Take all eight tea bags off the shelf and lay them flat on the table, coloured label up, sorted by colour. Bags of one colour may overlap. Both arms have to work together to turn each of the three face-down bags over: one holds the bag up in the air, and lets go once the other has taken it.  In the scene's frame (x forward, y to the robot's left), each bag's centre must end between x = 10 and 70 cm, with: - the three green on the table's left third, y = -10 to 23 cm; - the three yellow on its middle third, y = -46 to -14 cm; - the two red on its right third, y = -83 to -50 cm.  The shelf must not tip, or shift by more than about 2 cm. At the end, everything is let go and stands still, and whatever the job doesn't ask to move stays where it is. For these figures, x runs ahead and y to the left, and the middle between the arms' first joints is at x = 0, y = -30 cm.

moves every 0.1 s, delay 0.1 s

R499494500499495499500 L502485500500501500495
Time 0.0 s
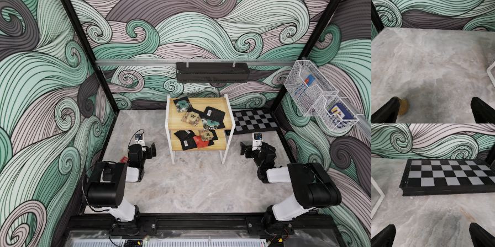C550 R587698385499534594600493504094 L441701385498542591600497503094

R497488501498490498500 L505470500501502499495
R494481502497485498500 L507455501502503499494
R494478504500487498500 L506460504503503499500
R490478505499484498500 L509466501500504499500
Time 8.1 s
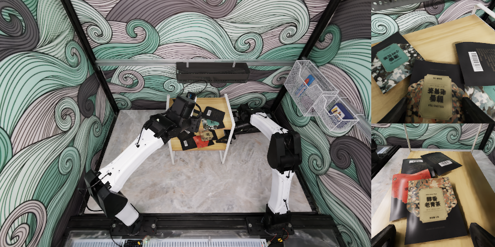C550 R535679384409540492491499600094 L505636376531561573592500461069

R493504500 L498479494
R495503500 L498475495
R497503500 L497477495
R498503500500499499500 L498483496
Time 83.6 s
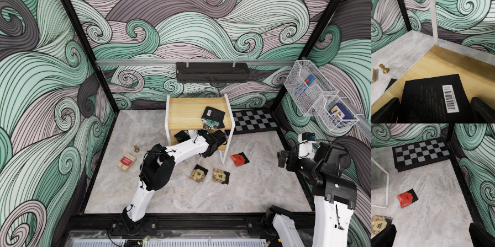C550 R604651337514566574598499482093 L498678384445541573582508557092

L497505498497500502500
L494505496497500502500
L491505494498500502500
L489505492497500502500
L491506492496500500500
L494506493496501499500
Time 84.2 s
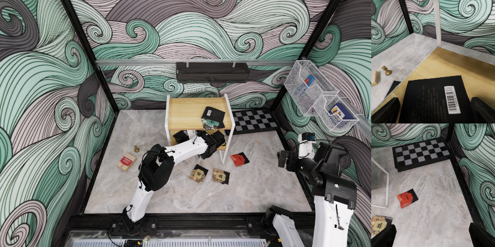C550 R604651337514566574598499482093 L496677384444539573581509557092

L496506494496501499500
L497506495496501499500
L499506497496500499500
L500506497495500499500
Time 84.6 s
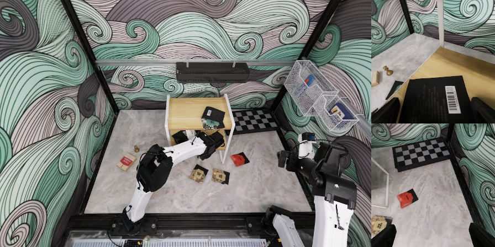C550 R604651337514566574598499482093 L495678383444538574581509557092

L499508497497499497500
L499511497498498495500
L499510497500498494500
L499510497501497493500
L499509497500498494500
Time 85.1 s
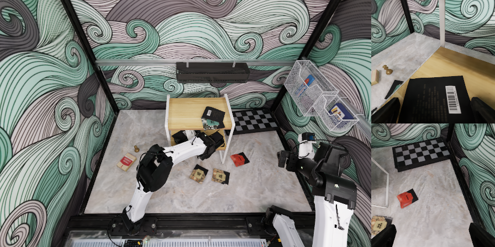C550 R604651337514566574598499482093 L494678383444538573581506558092

L500509497499498495500
L500508497498499496500
L500508497497499497500
L500508497497500497495
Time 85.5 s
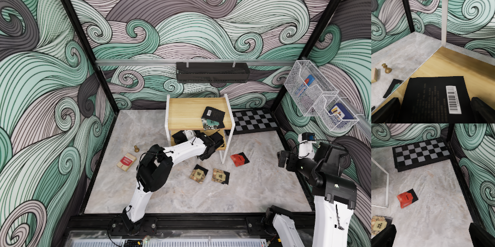C550 R604651337514566574598499482093 L494678383444538573580504559092

L500508498497500497495
L500507498497500498492
L500506497496500499492
L500505498497500499492
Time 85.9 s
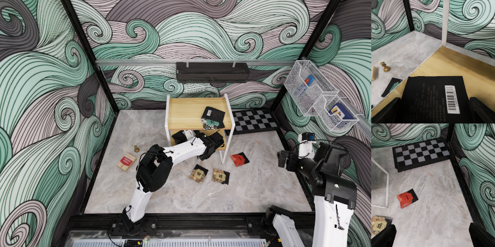C550 R604651337514565574598499482093 L494678383444539574580502560087

L501504499498500499495
L503503501498500498495
L505501502498500498506
L506501503
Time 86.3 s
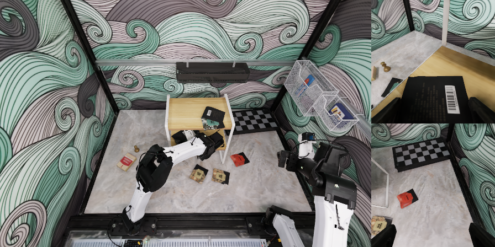C550 R604651337514565574598499482093 L494678383444539573580502560087

L506498503
L506496503
L506497503502501500500
L506497503
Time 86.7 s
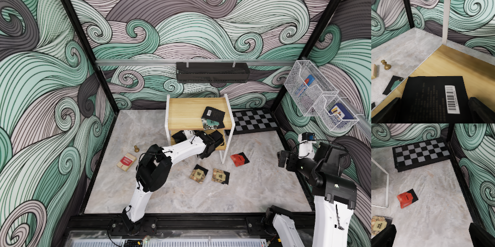C550 R604651337514565574598499482093 L494678382445543572580502560087

L506498503503501500500
L506497503503501500500
L506497503503501500500
L506497503503501500500
L506497503503501500500
L505498504503500500500
L504497504
L503498504
L501498503
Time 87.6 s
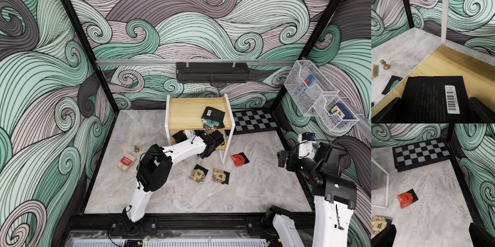C550 R604651337514565574598499482093 L495678383445543572580502560087

L500497502
L500497501
L500498501
L500498500
L500498500
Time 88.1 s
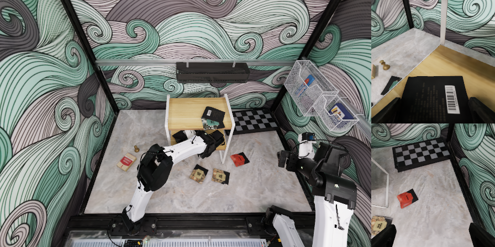C550 R604651337514565574598499482093 L495678383445542572580502560087

L500498500
L500498500
L500498500
L500498500
L499498500
L505498492501503500500
L511499485501506501500
L515499477500508501500
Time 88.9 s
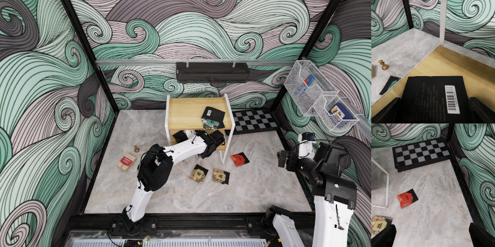C550 R604651337514565574598499482093 L496678383445541573580501560087

L517498472499509499500
L515498470498509498500
L513498470497509498500
L511498470497508497500
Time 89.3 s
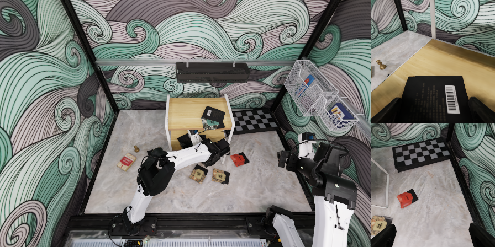C550 R604651337514565574598499482093 L502678376452538579586502552087

L510498470497508497500
R497502503503501501500 L509498469497508497500
R494503506506503502500 L508498469497508497500
R489505511512505505500 L510494464497509497500
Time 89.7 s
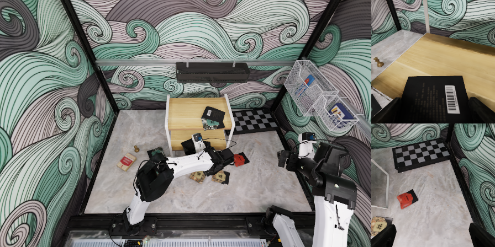C550 R603651337514565575598499482093 L507678367459538583590502544087

R487507514516507507500 L511490460497511498500
R493503512513508506500 L505490468497508498500
R495499514516509508500 L501489474493506493500
R494497516519510509500 L499490479488504487500
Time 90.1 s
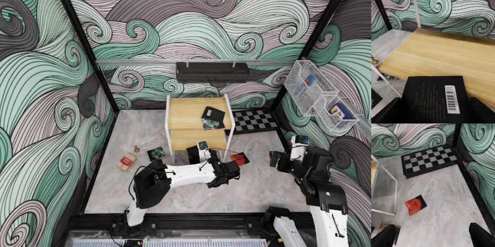C550 R598654341511557582598507482093 L513677356470539587594500533087

R488501516521508511500 L499491479483504483500
R486500516522507513500 L503491477481506481500
R485496517523507514500 L505494478479507480500
R483495516524507515500 L509497477478508480500
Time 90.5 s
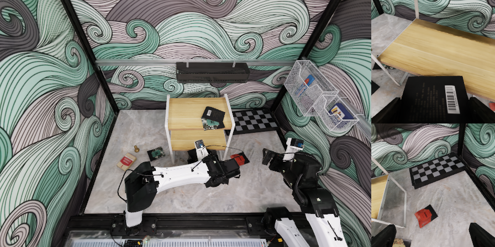C550 R592657345508544590596519482093 L514673352479553582594489531087

R479494514524507516500 L511499478478509481500
R479493512525509517500 L513499479478509481500
R480492509525511518500 L514498480478509481500
R482492506525513519500 L514496482477509480500
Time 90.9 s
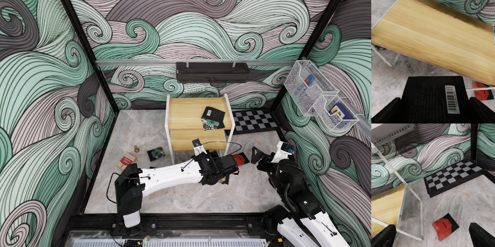C550 R581660349501527596593534489093 L517672347495569572593477529087

R485490502524515521500 L515493484478509479500
R487490500522515522500 L517490483478509477500
R490490494520515523500 L518488483479510477500
R493490489519514525500 L519487482479510476500
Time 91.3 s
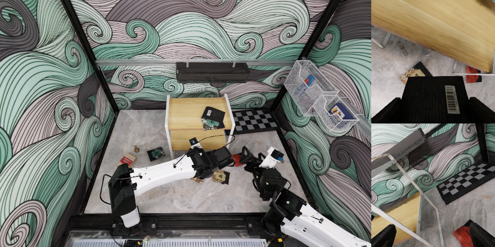C550 R570661350503509600587550493093 L520673344510582556590468531087

R495489480517511526500 L520486483480510476500
R496489474514508527500 L520485482480510475500
R497490472509504525500 L520483483480511475500
R497493473505501520500 L520482483481511474500
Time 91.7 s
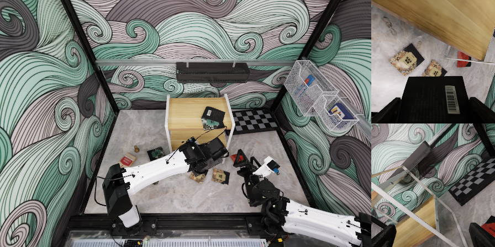C550 R563660344505495600574568500093 L523672341527588539584458535087

R496498475501498514500 L520482484481511475500
R491504476499495509500 L520482484482511475500
R486508477497493503500 L519482484482511476500
R482510479497491500500 L518481485483511476500
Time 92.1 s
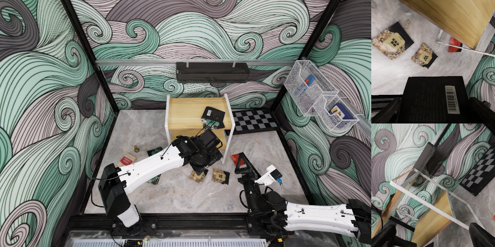C550 R559657336499493600559581507093 L527670340546586522577450540087

R478512481497490497500 L517480485483510477500
R475512483497489495500 L517480486484510477500
R471513484498488493500 L516481486485510478500
R468511485498487492500 L514482486485509480500
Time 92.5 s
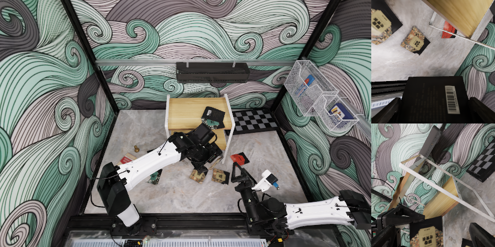C550 R551659329486495599556582512093 L530667339560580507570444545087

R465510485499486491500 L513484487486508481500
R462510485500485491500 L512485488487508483500
R468508499500488493500 L510488489490507485500
R476506510500492494500 L508489490492507488500
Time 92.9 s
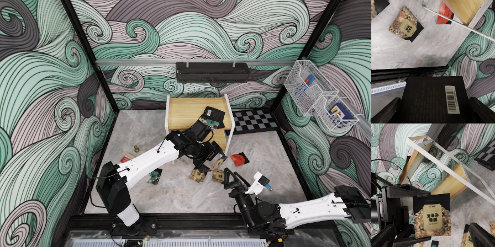C550 R542661325474497596559579518093 L532665338570572496564441549087

R483502517500495497500 L507492491493506490500
R487500515500496498500 L506492493495505491500
R487502511500495497500 L505494494496504493500
R488500509500496498500 L504494494497504494500
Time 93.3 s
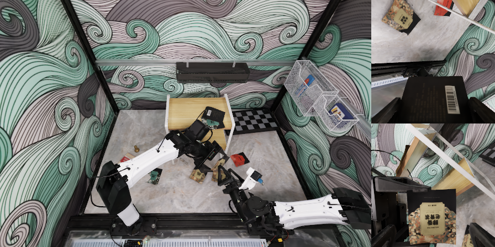C550 R538663330471498596561577519093 L534664337573568491562440550087

R490499508500496499500 L503495495497504494500
R491499508500497499500 L503495495497504494500
R492498508 L502496496498503495500
R493497508 L502497496499502497500
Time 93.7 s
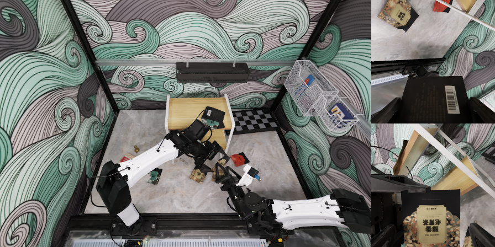C550 R536664333470499595561576520093 L534663336575565488561439551087

R493497507 L501496497
R494497504 L500496498
R495497501 L500497499
R496497500 L499498499
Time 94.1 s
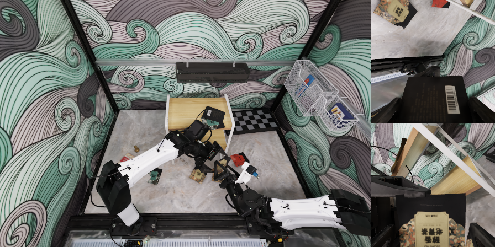C550 R535663335469499595561576521093 L535663336576564486561439551087

R497497500 L499498500
R498497500
R498497500
R498498500
hold
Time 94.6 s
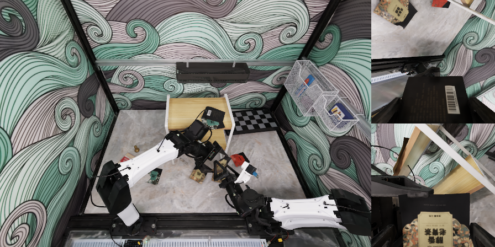C550 R534663335468498595560577521093 L535663336576564486561439551087

hold
R500502501
hold
hold
hold
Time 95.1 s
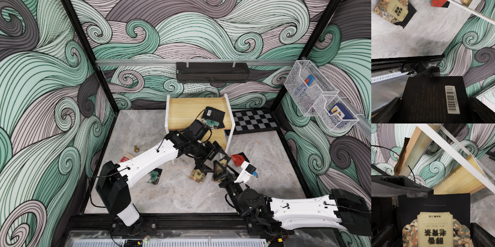C550 R534662335468499595561577522093 L535662336576563486560438550087

hold
hold
hold
R502500498500500500495
R504500496500500500495
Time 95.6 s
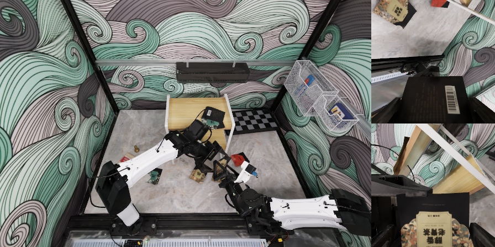C550 R534663335468499595561576521092 L535662336576563487560438550087

R504500496500500500492
R505500498500501500492
R503502498500500499492
R502503498500500499492
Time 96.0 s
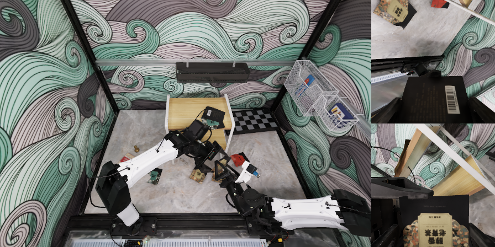C550 R534662335468499595561577522082 L534663336576564487560438550087

R503502498500500499492
R503502498500501500492
R502502498500500499492
R501502498500500500492
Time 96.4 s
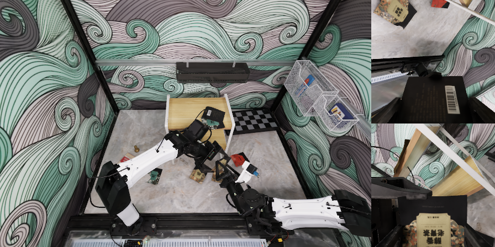C550 R535662335469499595561576521070 L534662336576564487560438550087

R501502498500500500492
R501502499500500500492
R501502499500500500495
R500502500500499500495
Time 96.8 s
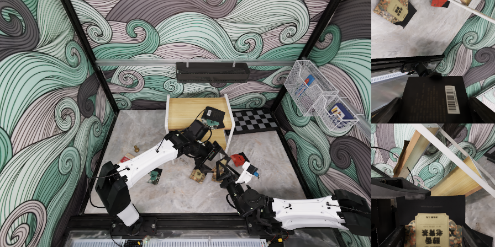C550 R535662335469499595561576521067 L534662335576564487561438550087

R500502500500500500506
hold
hold
hold
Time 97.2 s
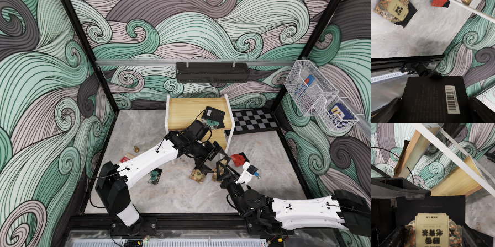C550 R535662335469499595561577521067 L534662335576564486561438550087

L500501501500500500514
L500501502500500500506
L499500503500500500505
L498500503
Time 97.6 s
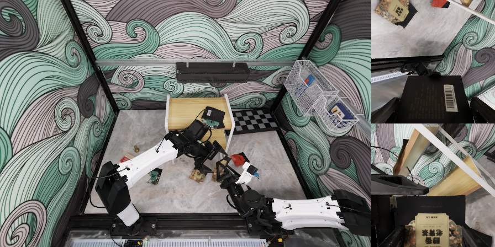C550 R535663335469499595561576521067 L534662336576564487560438551092

R503497495 L489498510
R506495490 L481496517
R503504491497498496500 L471490509502497500500
R500516495495498490500 L467486494503493501500
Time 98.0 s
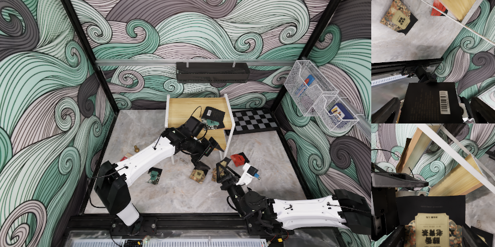C550 R535662333467499594560577522067 L530662341576564491559438552092

R497526499493497485500 L466484481504491501500
R491531501490495483500 L463477478507488503500
R487531502488494483500 L462477483509486504500
R487524503488495487500 L468486487507487506500
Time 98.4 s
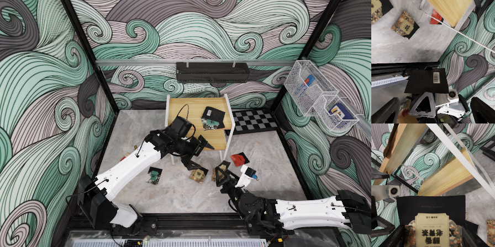C550 R534670332464509593569570520067 L519654338577564503554433551092

R487527502485495486500 L472489489509487509500
R488530501483495484500 L476487491511488512500
R489531499481495483500 L483483496515491514500
R491533497479495482500 L489474503519494514500
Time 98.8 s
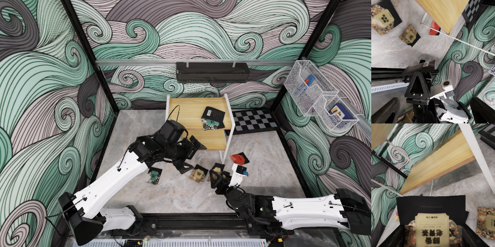C550 R530678332462527588578561515067 L511648335571568518553431549092

R494533495478496481500 L498472511521497514500
R495532493478496481500 L503477515521501516500
R497530491478497481500 L508484521521503518500
R499528490478497481500 L509486523521505519500
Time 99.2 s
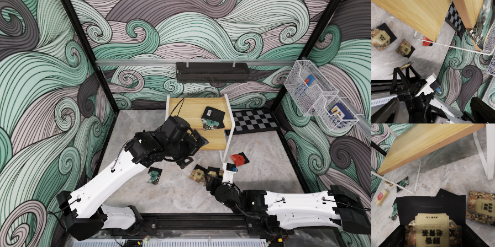C550 R526688330465551578588547509067 L512637337564569534560428534092

R500526489478498480500 L509483525522506518500
R500525488478499480500 L508480527522506518500
R501524486478499480500 L507480530523506518500
R503524486478500480500 L506481532523505519500
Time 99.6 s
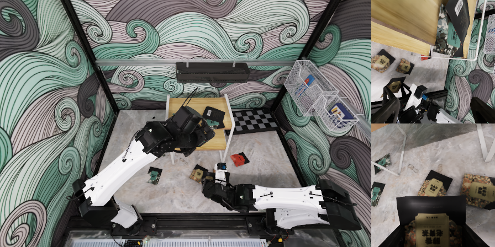C550 R524696327474572565595531504067 L516630345556569545571432516092

R505523487478500480500 L503484534523505519500
R505523487478500479500 L502485536522504520500
R507524488477500480500 L501487539522503520500
R508526489477499481500 L502488542523503520500
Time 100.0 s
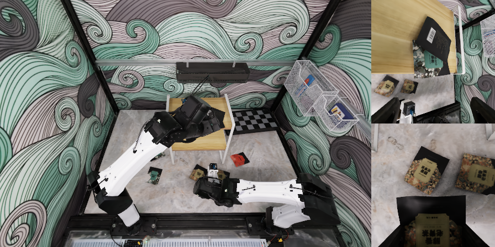C550 R522704324488587548599513501067 L520623355549566557581442498092

R510530492483500486500 L502493544522502520500
R510533494489499490500 L505494545522502519500
R508528496494499494500 L511494544522503517500
R507524499497500496500 L514496543521504516500
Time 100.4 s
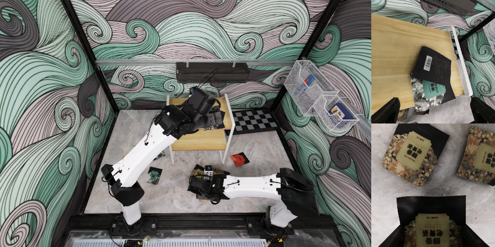C550 R522713321499594534600501500067 L521622367539562568590459486092

R505516501 L514499539520504516500
R504510502 L515500535519503515500
R504506502 L514503529516503513500
R506505502 L513508526514502512500
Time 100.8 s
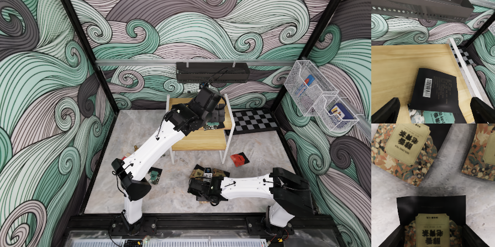C550 R522718321499595533600501501067 L525624377533556576594477476092

R507505502499501497527 L510513518510501509500
R508504501499501497527 L507516513506500505500
R508502501499501497516 L505513508504499502500
R509500501499501496500 L503506505504499499500
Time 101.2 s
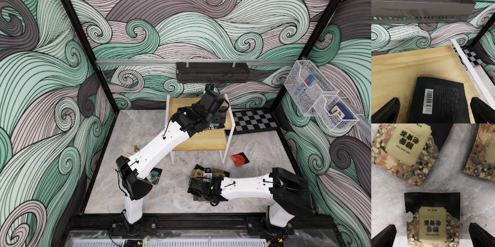C550 R522718321498595533600502501093 L527630382529554579595488472092

R508494501499501496500 L502497504505499498500
R508489502499501497500 L500492502505499497500
R507485502499501497500 L499487501505499497500
R505481502 L498487500505499497500
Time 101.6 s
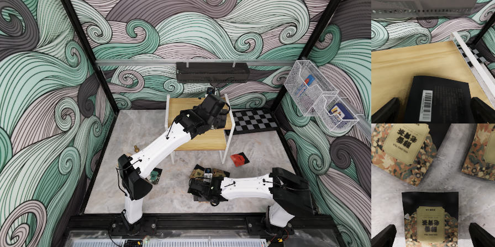C550 R523718321499595532600500501093 L528634383529554579595489472092

R503479503 L497488499504499497500
R503478503 L497488499504499497500
R505480503 L497488499504499498500
R505480503 L498489499503499498500
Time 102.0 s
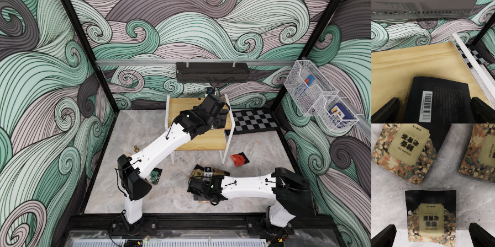C550 R522715321500595532600500501093 L528633383529553580595489472092

R505483503 L499493499
R505485503
R505488503
R505489503 L501502499
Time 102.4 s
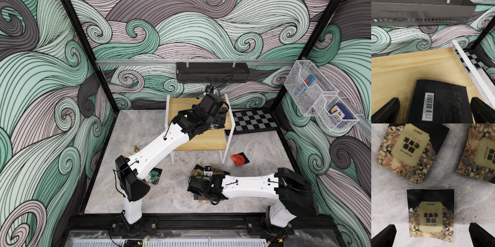C550 R523713321500595532600500501093 L527630383529550581596488473092

R504489503 L501502499
R503489503 L501502500
R502490503 L501502500
R502494502 L501502500
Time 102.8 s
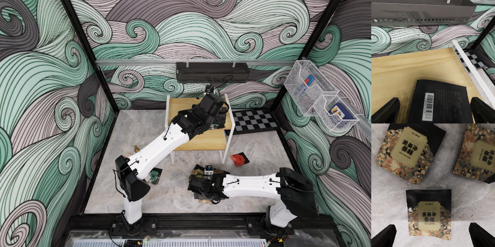C550 R523711321501595532600499500093 L527630383529550581596488473092

R502498500 L501502500
L501502500
L501502500
L501502500
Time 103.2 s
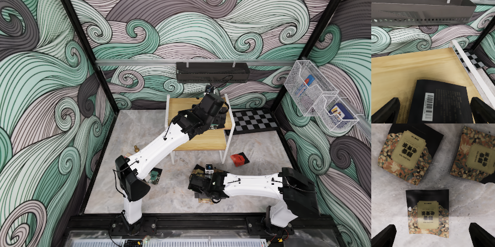C550 R524710321501595531600499500093 L527630383529550581596488473092

L500502500
L500502500
L502506500500499500500
L503511499
L502516499
L500515499500498499500
L499508497500499498500
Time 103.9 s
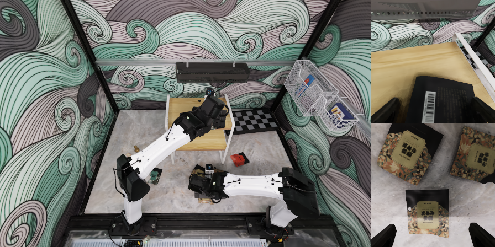C550 R524710321501595531600499500093 L527635383528551581596490474092

L499513497498499500500
L499513497
L500513497497499502500
L503512495497499502500
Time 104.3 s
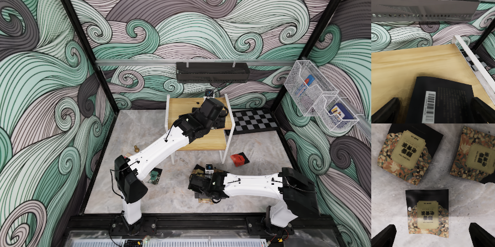C550 R524710321501595531600499500093 L527634383528549582596489474092

L506512494497499502500
L511511493497500502500
L514511494497500502500
L513511496497500501500
